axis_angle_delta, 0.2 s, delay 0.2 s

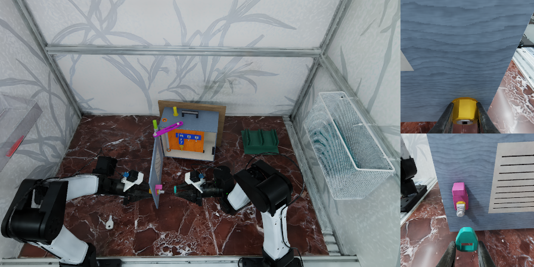R 251 20 100, 3 99 -12, 100 -3 -2, 23. L 242 122 112, 1 -96 -29, -100 0 -1, 27. Camera -151 -43 902, 65 -2 -76, -1 -100 2

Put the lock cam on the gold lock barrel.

right position: -0.5 2.0 1.0; rotation: 0.61 -0.69 0.39 3.3; gripper: 0.0
left position: 0.0 0.0 0.0; rotation: -0.96 -0.09 -0.27 0.1; gripper: 0.0
